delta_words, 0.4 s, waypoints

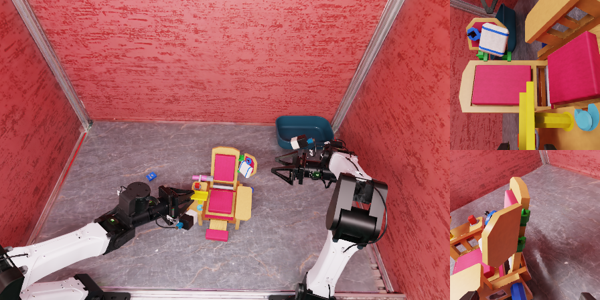R 192 699 508, -94 20 29, 34 34 88, 65. L -91 708 389, 77 34 53, -5 87 -49, 22. Camera 872, 2 78 63, 100 -2 0

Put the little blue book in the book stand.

R right 0 tipaway 0 open 1 L left 49 down 5 near 1 tipnear 7 ccw 4 tipright 1 close 1
